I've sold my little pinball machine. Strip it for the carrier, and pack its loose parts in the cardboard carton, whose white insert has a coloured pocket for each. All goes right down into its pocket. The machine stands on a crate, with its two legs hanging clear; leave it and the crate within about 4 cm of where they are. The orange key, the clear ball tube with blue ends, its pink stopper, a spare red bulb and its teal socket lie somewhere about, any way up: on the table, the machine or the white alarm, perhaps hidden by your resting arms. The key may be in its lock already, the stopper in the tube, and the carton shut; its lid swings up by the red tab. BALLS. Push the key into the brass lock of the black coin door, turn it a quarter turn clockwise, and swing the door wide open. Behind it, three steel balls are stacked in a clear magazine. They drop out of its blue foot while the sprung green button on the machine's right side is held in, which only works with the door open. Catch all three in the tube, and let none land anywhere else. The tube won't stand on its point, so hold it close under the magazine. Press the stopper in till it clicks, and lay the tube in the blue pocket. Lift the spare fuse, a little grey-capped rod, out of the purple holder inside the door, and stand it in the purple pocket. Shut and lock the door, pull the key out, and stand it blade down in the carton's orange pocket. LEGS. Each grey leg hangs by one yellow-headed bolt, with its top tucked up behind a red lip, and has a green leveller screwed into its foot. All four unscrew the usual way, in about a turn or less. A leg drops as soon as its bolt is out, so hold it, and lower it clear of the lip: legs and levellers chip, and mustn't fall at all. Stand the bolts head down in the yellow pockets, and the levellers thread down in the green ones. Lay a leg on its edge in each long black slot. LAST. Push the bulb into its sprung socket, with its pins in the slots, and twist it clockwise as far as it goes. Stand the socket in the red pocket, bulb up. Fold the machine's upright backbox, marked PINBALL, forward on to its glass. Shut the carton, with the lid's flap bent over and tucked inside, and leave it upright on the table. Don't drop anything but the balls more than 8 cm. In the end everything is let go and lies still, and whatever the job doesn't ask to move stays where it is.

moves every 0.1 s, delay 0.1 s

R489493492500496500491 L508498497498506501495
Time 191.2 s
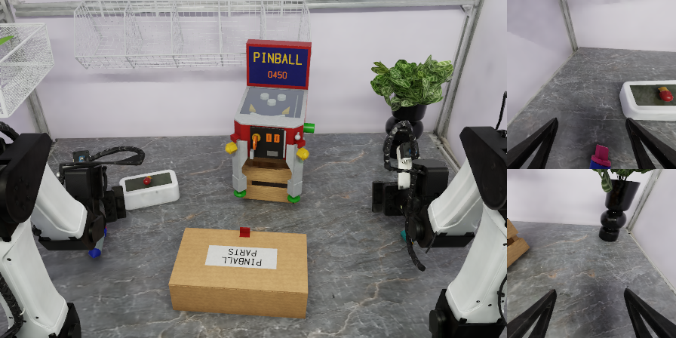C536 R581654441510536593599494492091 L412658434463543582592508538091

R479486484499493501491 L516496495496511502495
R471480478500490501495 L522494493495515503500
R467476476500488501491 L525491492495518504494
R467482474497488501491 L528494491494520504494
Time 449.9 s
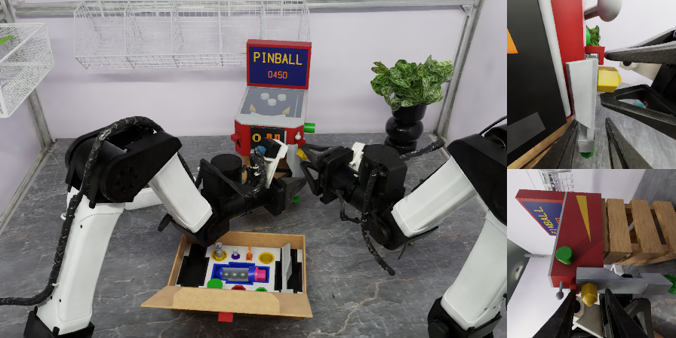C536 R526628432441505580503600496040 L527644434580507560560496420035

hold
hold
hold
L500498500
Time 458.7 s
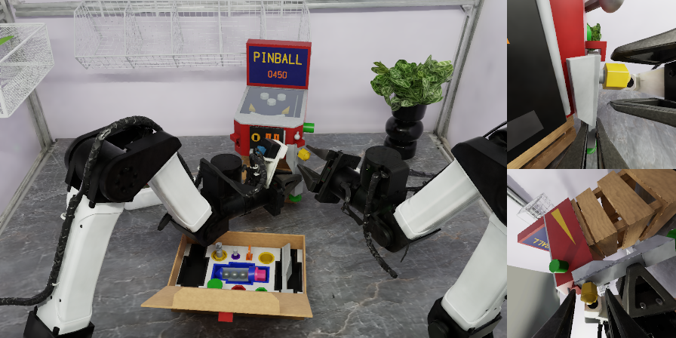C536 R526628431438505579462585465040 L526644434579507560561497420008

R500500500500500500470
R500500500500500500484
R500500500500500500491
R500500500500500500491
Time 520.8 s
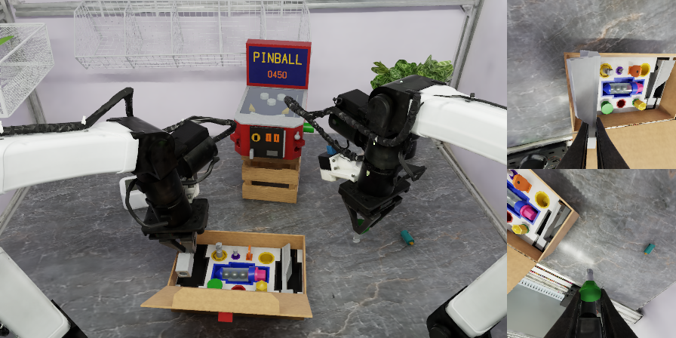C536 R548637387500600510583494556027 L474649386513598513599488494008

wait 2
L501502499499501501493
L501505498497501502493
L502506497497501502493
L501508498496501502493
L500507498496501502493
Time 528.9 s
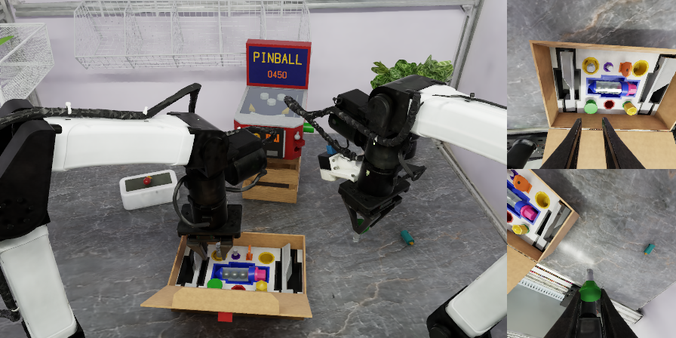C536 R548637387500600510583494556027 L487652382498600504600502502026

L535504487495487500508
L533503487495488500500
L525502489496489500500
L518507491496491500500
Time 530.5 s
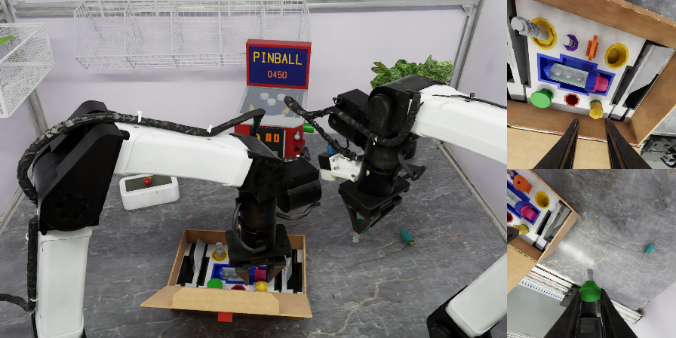C536 R548637387500600510583494556027 L504659377498600501598502520034

L505503498
L504502498
L503501498
L501500499
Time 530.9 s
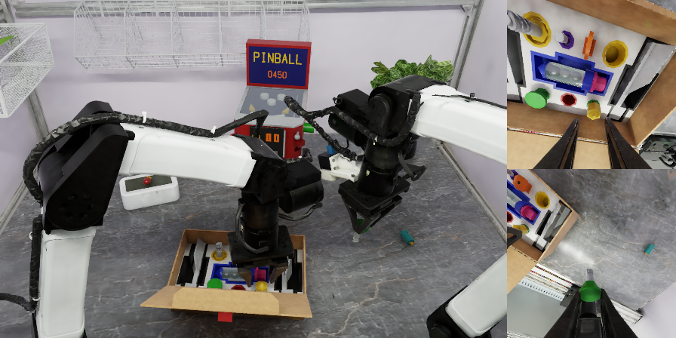C536 R548637387500600510583494556027 L505660377499600499598502521034

hold
hold
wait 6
L499501502500507500500
L499503504500513499500
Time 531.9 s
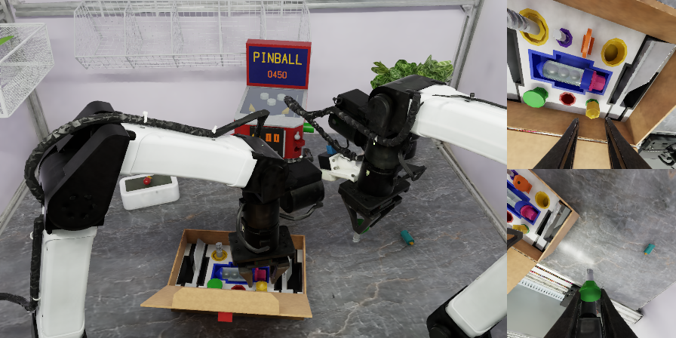C536 R548637387500600510583494556027 L505660376499600498598502520034

L500506504500513499500
L500509503500511498500
L501511503500508498500
L500514503500505499500
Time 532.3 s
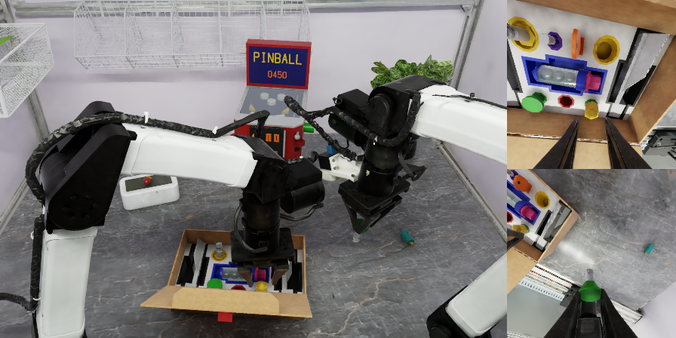C536 R548637387500600510583494556027 L506661376499600498600501509034

L500514503500503499500
L499515503
L498513503
L499509503
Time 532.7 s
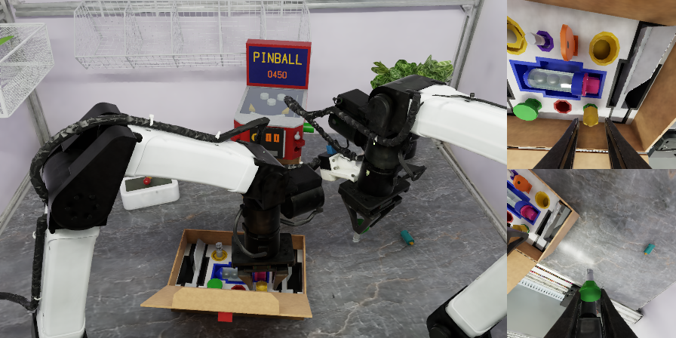C536 R548637387500600510583494556027 L506663376499600498600501507034

L499506503
L498505503
L498505503
L498506503
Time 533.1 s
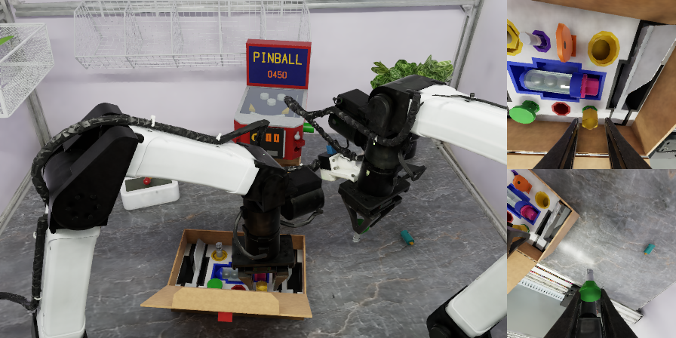C536 R548637387500600510583494556027 L506664376500600498600500506034

L498505502
L499503502
hold
hold
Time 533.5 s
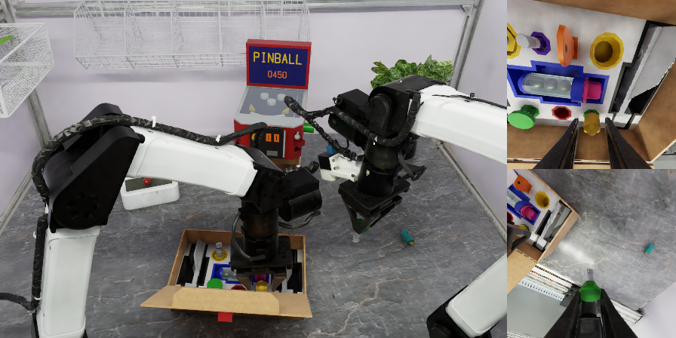C536 R548637387500600510583494556027 L506665377500600498600500506034

hold
hold
hold
L499500500500500500478
L499500500500500500477
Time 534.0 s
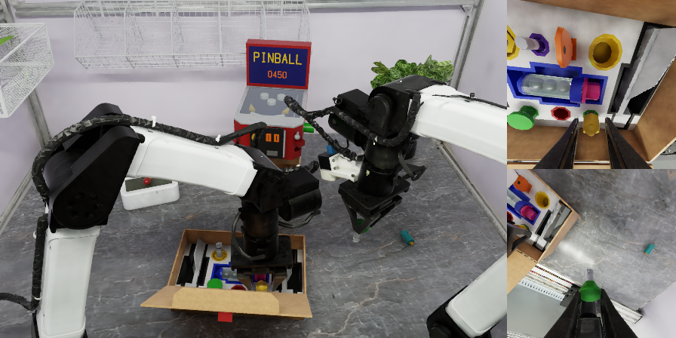C536 R548637387500600510583494556027 L506665377500600498600500506024

L499500499500500500487
L499500500500500500492
L499500500500500500492
L499500499500500500492
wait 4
L500485498
L500470497500501500490
L500464497
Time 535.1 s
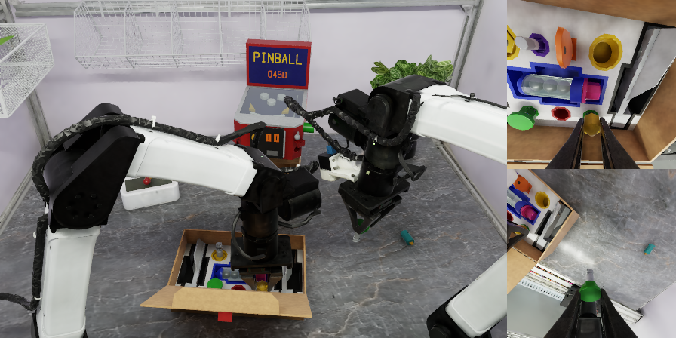C536 R548637387500600510583494556027 L506665377500600498600500506020

L501453497
L499447496
L499448497
L492447500504500494490
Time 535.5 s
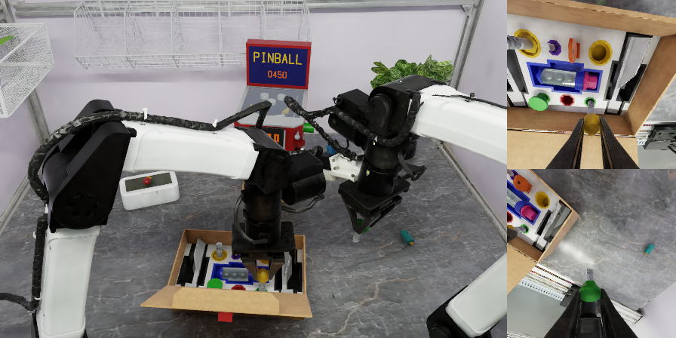C536 R548637388500600510583494556027 L506655377499600498600501506019

L484450502507498490490
L478454504511498485490
L475460507514497481490
L478467511516497479490
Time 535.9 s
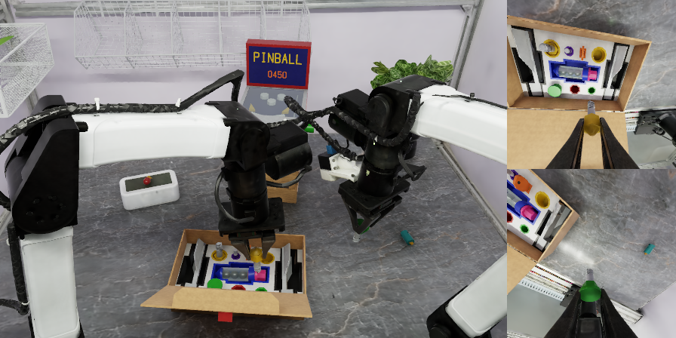C536 R548637388500600510583494556027 L500642377511599504599489508020

L484470514518498477490
L489469518519498476490
L490467519520498475490
R486504498499504500490 L494467518519498476490
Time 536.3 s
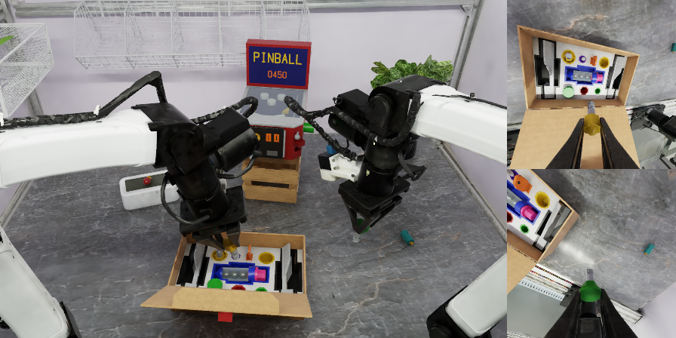C536 R548637388500600510583494556027 L492637379526595516596472509020

R472507495499508500490 L496468516518499477490
R461510494498511500490 L499469514516500479490
R457510496499515501490 L498470513515500480490
R456508499500519501490 L498468513515501480490
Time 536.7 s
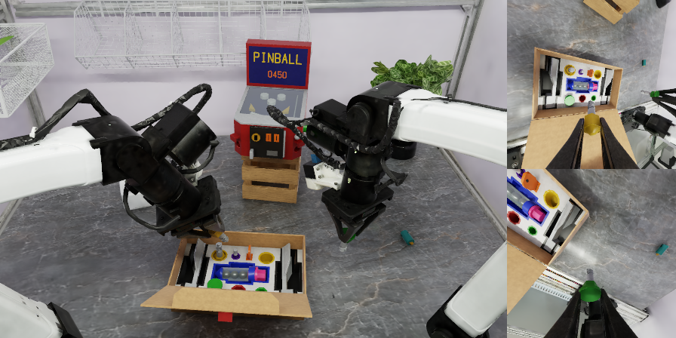C536 R540640384502600506584495554027 L486633382541586530589455508020

R458507500500520501490 L498468512515501480490
R458508500500520501490 L497467511516501480490
R458508499500520500490 L497466510517501480490
R459508498500519500490 L497466510516502480490
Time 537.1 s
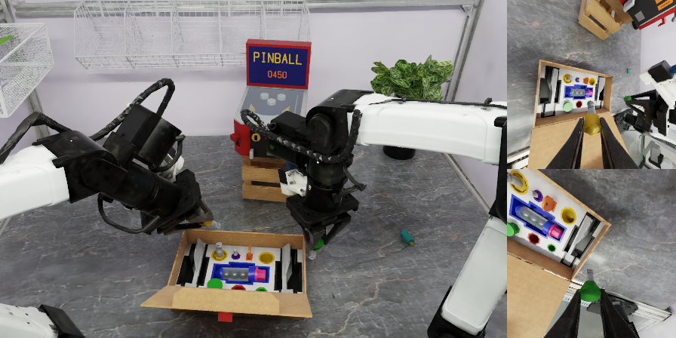C536 R526643383504600504591495541027 L482629385551576540582442505020

R458509497500519500490 L497465511517502480490
R458509497500520500490 L497464511517502480490
R460509497499519500490 L497465509517503481490
R467520496500517502490 L496462508518503480490
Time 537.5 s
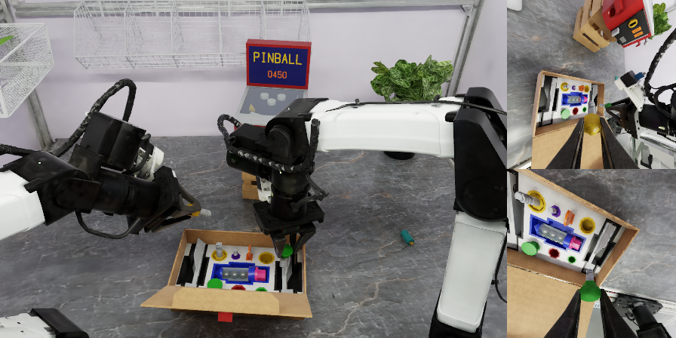C536 R511647381505600501597495525027 L476625388561562549571430501020

R476530494501515503490 L495460508519503479490
R484531493501512504490 L497462507518503481490
R490524495500509502490 L495459507520504479490
R493514498500506502490 L493455507522504478490
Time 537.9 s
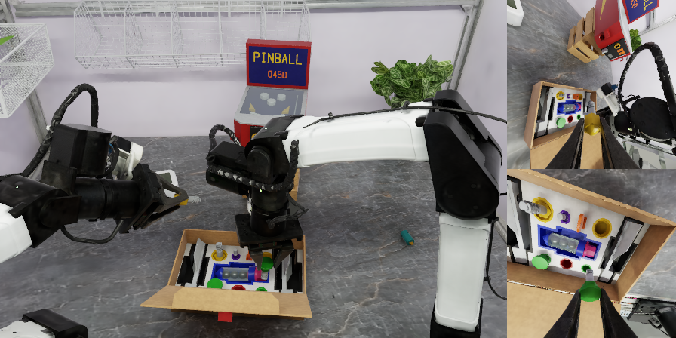C536 R506653380503600502599497515027 L472621390567549557561421497020

R495507499500504501490 L488452507524503476490
R499506498 L489449505525504475490
R501506497 L489446502526505475490
R502506496 L489444501527505475490
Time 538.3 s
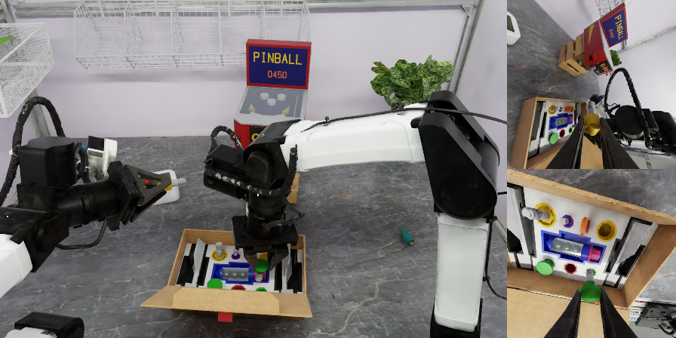C536 R504654380501600503599499511027 L465616395570527566544411489020

R502506496 L496449496524506482490
R502505497 L497449494524506484490
R501503499 L496449493524505485490
L492454494523503486490
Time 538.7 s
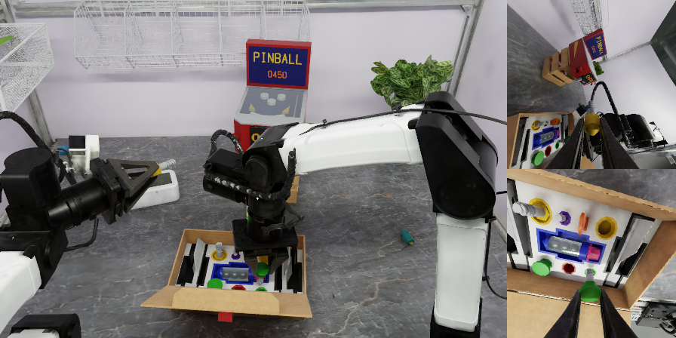C536 R505656379502600502599498510027 L461610397573504569527406477020

L495460494519503490490
L498460491519503492490
L498462490518503493490
L496467491517502493490
